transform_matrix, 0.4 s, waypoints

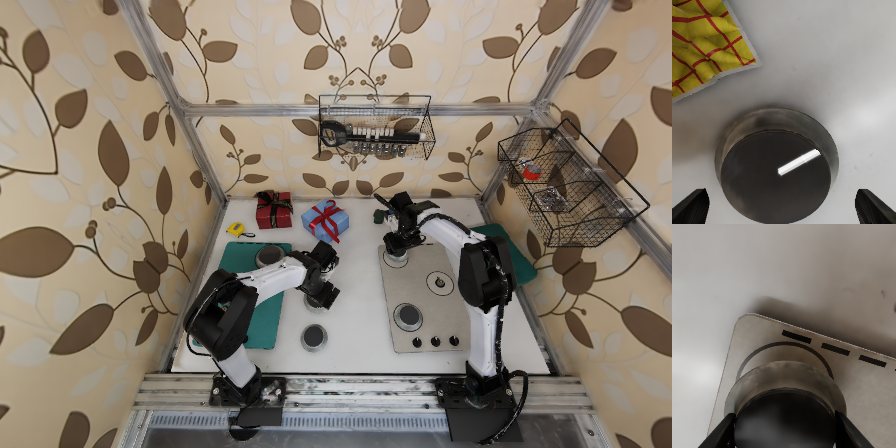R 427 -146 79, 19 6 -98, 35 -94 1, 62. L 271 123 49, 16 -10 -98, -55 -84 0, 93. Camera -117 54 888, 63 1 -78, 1 -100 -1
right matrix: 0.916 0.351 0.192 0.427 0.345 -0.936 0.062 -0.146 0.202 0.009 -0.979 0.079; gripper: 0.062
left matrix: 0.822 -0.548 0.158 0.271 -0.538 -0.837 -0.101 0.123 0.187 -0.002 -0.982 0.049; gripper: 0.093

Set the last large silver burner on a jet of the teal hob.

right matrix: 0.917 0.354 0.183 0.422 0.348 -0.935 0.067 -0.148 0.195 0.002 -0.981 0.060; gripper: 0.052
left matrix: 0.832 -0.534 0.152 0.274 -0.524 -0.845 -0.102 0.125 0.183 0.005 -0.983 0.027
